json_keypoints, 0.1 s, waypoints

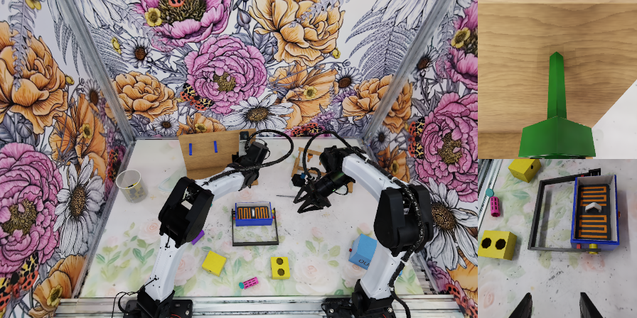R 290 -145 140, -22 67 -71, 97 13 -18, 39. L 529 40 133, 88 11 -47, 12 -99 1, 16. Camera -134 67 880, 65 -1 -76, -1 -100 0
{"right": {"points": [316.3, -224.8, 225.1, 261.0, -148.3, 145.3, 318.6, -140.8, 134.5]}, "left": {"points": [423.6, 27.4, 189.3, 531.2, 22.7, 133.5, 526.8, 58.0, 133.3]}}

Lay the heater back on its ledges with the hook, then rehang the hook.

{"right": {"points": [316.6, -224.8, 225.1, 260.4, -148.7, 145.3, 319.1, -140.8, 134.2]}, "left": {"points": [423.1, 26.7, 188.3, 531.4, 12.6, 131.3, 524.1, 68.3, 131.4]}}
